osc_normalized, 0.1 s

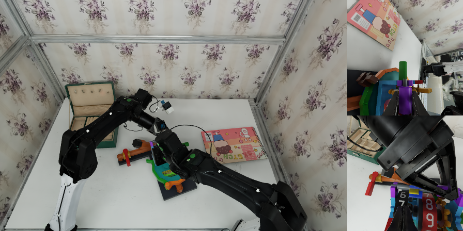R 305 -19 185, 66 40 -63, 44 -89 -10, 0. L 370 -59 175, -28 -84 -47, -61 -22 76, 17. Camera -113 -62 867, 65 -1 -76, 0 -100 2

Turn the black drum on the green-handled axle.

[0.000, 0.002, -0.004, 0.003, 0.002, 0.003, 1.00, 0.000, 0.000, 0.000, 0.000, 0.000, 0.000, 1.00]
